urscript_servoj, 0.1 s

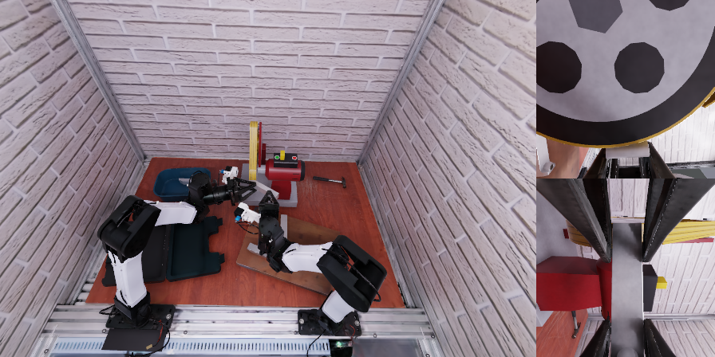R joints 49 89 33 58 50 -92, 351 -97 217, 100 -2 0, 0 2 100, 27. L joints -27 112 59 54 48 -88, 390 -34 216, 27 -96 3, -5 2 100, 27. Camera -132 -80 887, 65 -1 -76, 2 -100 3
servoj([0.8627, 1.5616, 0.5805, 1.0088, 0.8806, -1.6030]) # right
rq_move(178) # right
servoj([-0.4693, 1.9488, 1.0363, 0.9457, 0.8311, -1.5373]) # left
rq_move(177) # left

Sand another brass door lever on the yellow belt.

servoj([0.8725, 1.5579, 0.5757, 1.0100, 0.8900, -1.5999]) # right
rq_move(255) # right
rq_move(209) # left
